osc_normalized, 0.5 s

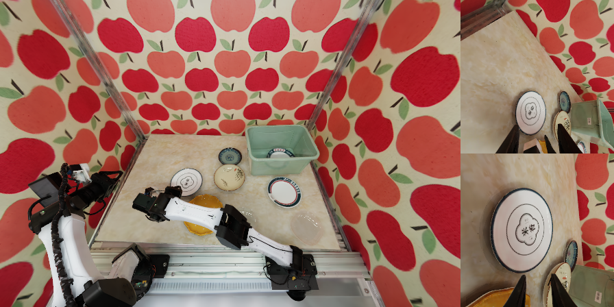R 281 193 110, 79 -2 -61, 58 -28 76, 27. L 263 385 266, 86 -14 -49, 32 -60 73, 40. Camera -53 -54 793, 63 0 -77, 0 -100 0

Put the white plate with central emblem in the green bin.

[-0.016, 0.067, -0.092, -0.007, -0.012, 0.043, 0.45, 0.000, 0.000, 0.000, 0.000, 0.000, 0.000, 0.13]
